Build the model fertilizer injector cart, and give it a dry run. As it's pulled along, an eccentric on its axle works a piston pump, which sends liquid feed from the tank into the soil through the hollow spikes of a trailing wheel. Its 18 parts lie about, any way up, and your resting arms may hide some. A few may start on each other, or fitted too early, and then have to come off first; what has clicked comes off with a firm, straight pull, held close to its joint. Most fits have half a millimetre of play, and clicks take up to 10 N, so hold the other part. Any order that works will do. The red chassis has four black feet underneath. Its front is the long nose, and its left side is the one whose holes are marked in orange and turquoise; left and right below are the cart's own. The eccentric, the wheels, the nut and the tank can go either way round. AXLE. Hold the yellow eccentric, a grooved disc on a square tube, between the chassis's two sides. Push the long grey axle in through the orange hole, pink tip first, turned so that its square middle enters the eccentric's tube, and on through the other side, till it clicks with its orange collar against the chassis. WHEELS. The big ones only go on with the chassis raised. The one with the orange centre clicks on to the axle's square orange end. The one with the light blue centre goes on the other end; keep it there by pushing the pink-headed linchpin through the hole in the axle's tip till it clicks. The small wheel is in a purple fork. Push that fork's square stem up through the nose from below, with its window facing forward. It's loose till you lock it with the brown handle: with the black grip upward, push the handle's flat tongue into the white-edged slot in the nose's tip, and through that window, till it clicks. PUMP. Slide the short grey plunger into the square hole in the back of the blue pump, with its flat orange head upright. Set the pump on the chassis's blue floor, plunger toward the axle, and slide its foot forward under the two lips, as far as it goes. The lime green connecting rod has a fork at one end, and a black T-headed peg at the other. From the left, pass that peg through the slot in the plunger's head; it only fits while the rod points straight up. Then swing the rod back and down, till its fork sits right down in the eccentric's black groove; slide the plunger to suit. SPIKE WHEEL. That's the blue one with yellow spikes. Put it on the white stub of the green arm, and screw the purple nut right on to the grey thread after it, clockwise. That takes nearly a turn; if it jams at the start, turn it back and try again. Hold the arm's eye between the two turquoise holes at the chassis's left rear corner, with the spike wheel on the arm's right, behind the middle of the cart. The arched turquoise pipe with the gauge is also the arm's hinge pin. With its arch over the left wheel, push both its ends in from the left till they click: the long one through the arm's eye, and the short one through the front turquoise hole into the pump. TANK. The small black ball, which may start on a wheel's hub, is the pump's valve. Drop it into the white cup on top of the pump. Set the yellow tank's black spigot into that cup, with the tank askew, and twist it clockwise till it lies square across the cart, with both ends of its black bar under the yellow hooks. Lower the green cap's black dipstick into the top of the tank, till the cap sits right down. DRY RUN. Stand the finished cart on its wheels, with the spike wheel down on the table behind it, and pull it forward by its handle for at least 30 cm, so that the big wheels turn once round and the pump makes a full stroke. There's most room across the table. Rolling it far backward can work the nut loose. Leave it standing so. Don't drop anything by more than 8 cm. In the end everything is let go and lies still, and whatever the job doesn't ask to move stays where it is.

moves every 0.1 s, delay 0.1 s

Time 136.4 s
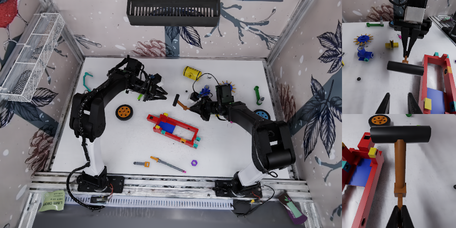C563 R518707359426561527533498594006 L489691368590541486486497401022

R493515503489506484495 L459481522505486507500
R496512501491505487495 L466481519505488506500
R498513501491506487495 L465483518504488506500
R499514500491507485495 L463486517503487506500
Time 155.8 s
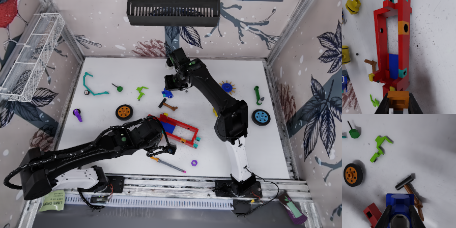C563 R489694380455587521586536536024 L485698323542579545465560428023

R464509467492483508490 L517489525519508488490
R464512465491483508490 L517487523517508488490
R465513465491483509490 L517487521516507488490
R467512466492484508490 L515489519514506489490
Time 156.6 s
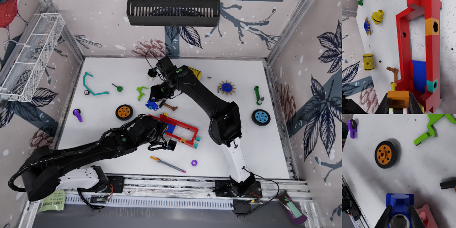C563 R471695365440580500567551554024 L489699334557562554467578446023

R486510484495493504490 L504493507506503494490
R490509487496495502490 L502494507505502495490
R493508490496496502490 L499495507504502496490
R494507492496497501490 L497496508504501496490
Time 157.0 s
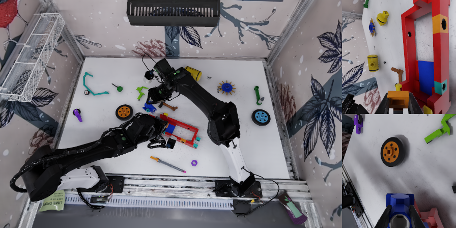C563 R469696363438578496564553555024 L489698336559559555468580449023

R495507492496497501490 L496497508503501496490
R495507492496497501490 L496497507503501496490
R496507493497498500490 L498497505503501497490
R497505495 L500497503503501497490
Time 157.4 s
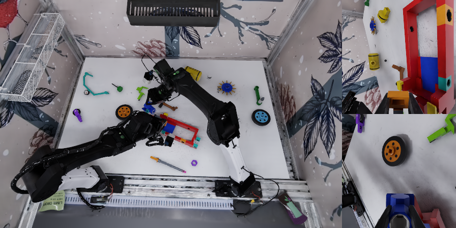C563 R468697362437577494563555555024 L488698338560558555468580450023

R499503497 L502496501503501497490
R500502498 L501497501502501497490
L501497501502500497490
L500497501502500497490
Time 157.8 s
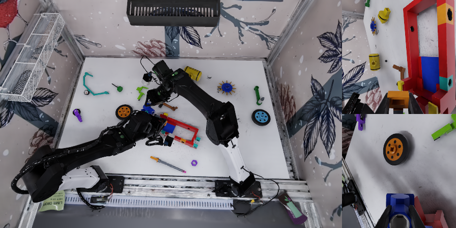C563 R467697361437577493562556555024 L488698338561558555468581451023

L500497501502500497490
L500496501
L501495501
L501495501
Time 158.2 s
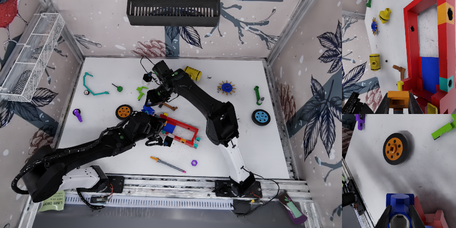C563 R467698361437577492562556555024 L488698338562556555469582451023

L500496500
L500497500
L500498500
hold
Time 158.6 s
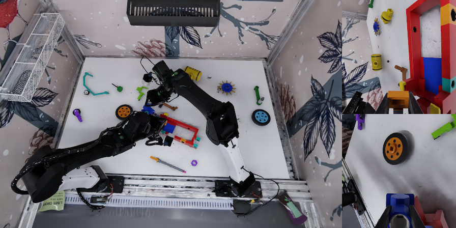C563 R467698360437577492562556555024 L488698338562555556470582452023

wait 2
L498501502
L495501504500498500490
L496502504
L498501502
L497502502
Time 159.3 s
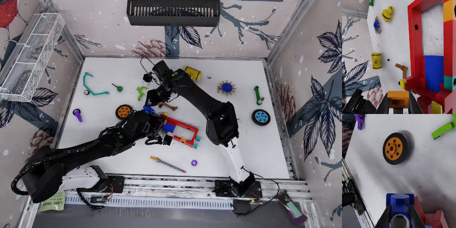C563 R467698360437577492562556555024 L487697339562555556471583452023

L495503503
L493503505
L493503505
L496501503
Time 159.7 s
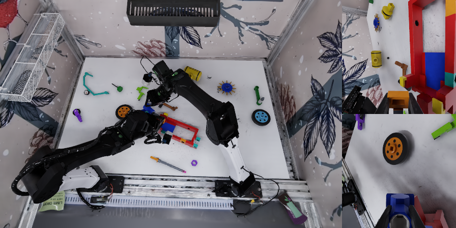C563 R467698360437577492562556555024 L485698341561555557472582451023

L496502503
L495502504
L495502504
L497502502
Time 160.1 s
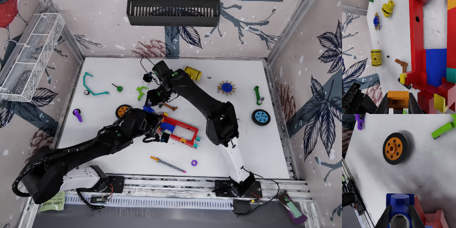C563 R467698360437578492562556555024 L484698342561555557472582451023

hold
hold
hold
L497502502501501501490
L495502504502502501490
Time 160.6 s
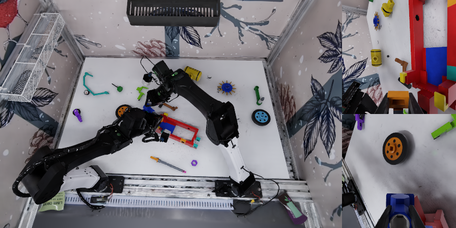C563 R467698360437578493562556555024 L484698343562555556471582451023

L493502505
L493502505
L494502505
L494502506
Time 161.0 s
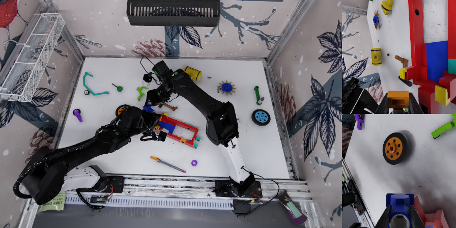C563 R467698360437578492562556555024 L482699344562554556471583452023

L495502505
L497501504
L498501503
L499501503
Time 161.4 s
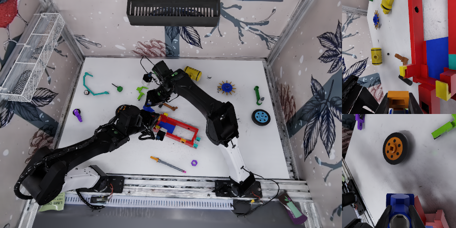C563 R467698360437578492562556555024 L481699345563554556470583453023

L499501503
L499501503
L499501503
L499501503
L499501502
hold
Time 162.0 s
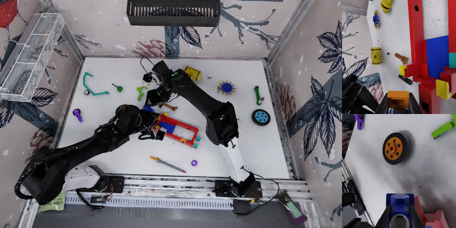C563 R467698360438578493563555555024 L480699346563554556470583453023

hold
hold
L501500500500499500522
L501500500500500500522
L501500500500500500519
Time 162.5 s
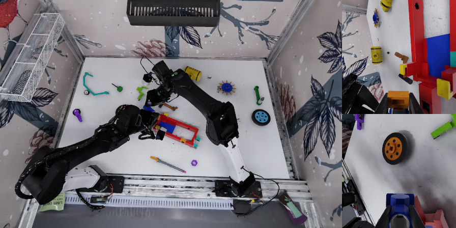C563 R468698360438578493563555555024 L480699346562554557470583454043

L501501498
L501502498
L501502498
L497499495
L494496492
L486489484
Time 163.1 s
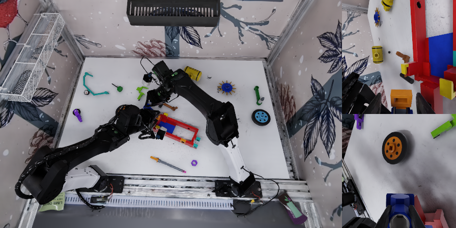C563 R468698360438578492563555555024 L480699346562554557470583453043

L480483477
R501494499501499501490 L475480472
R503490498502498500490 L472483469496501502500
R503489498503498500490 L479495474494501503500
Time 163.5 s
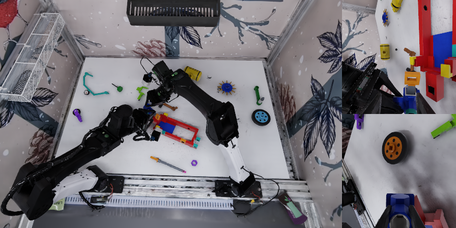C563 R468698360438578492562555556024 L474688341563549561474587457043

R508478494506496499490 L479495478493501504500
R512467493509495498490 L478491482493500503500
R519460488515493497490 L472483496495495502500
R524458485519490496490 L471478509498491501500
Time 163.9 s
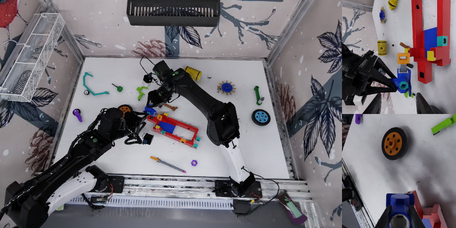C563 R471695358441580493562551560024 L466684338560552561474584453043

R518468487516492497490 L480487509497493501500
R516482487515491496490 L479494512497492501500
R515496488514491495490 L474496516497490501500
R517503487514491493490 L470494521498487500500
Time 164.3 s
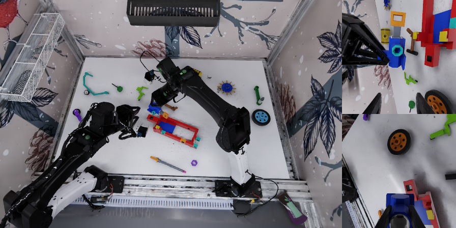C563 R477687353444583500557539572024 L458681344551554567479583449043

R516498490517491495490 L468495523499487500500
R514493492520490497490 L467499522500487499500
R513492493520490498490 L467502522500486499500
R514502494521490498490 L467504521502487499500
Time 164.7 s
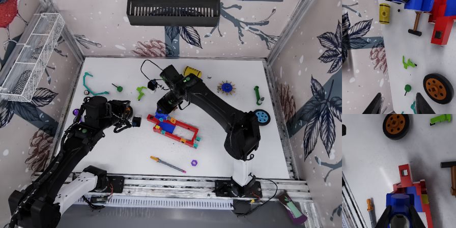C563 R484689347450587505552526581024 L447682352539556573487582444043

R515512494522489497490 L467508520502487499500
R510511497518492498490 L475507514502490499500
R503511502516493499490 L482511510501493499500
R499512506515495501490 L487512508501494499500
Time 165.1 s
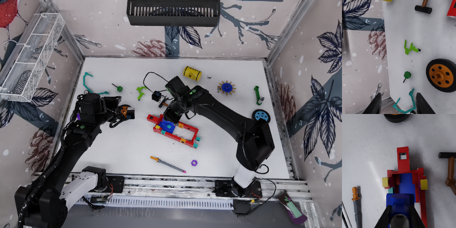C563 R490695343455588511545512588024 L439684357530555578493583444043

R500517504513496501490 L498514503501498499500
R500519504512496501490 L510515498500502499500
R495513507510497503490 L523512494501507498500
R492508508509498504490 L529509493501509498500
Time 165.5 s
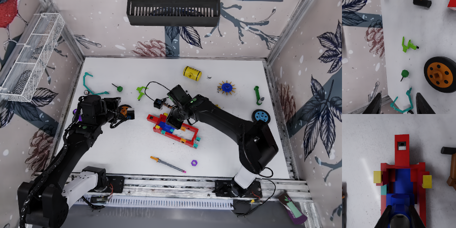C563 R492705341457589514541505591024 L439689358531555578492583444043

R491503509508499504490 L528509493500509498500
R492500508507500503490 L521507494500506498500
R493497506505500503490 L516506495500505499500
R493496505504500502490 L514506494500504499500
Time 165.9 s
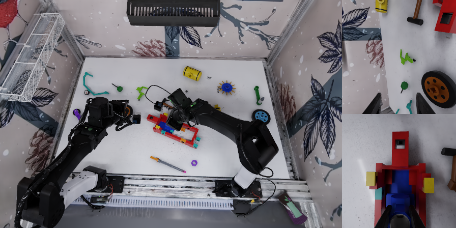C563 R492707342455588517541503591024 L447691356538555575488583446043

R494496504504500502490 L513506495500504499500
R495496503503500501490 L511507495499503499500
R495497503503500501490 L510507496499503499500
R496497502 L510506496499503499500
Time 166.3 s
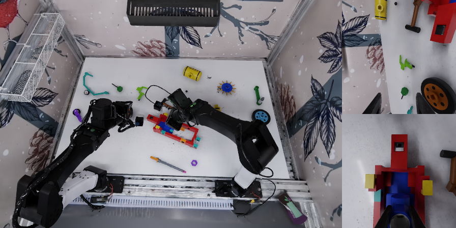C563 R491707343455587518540502591024 L450692355541554573486583446043

R496497503 L510506495499503499500
R498497502 L509506495
R499498502 L506505496
L503505497
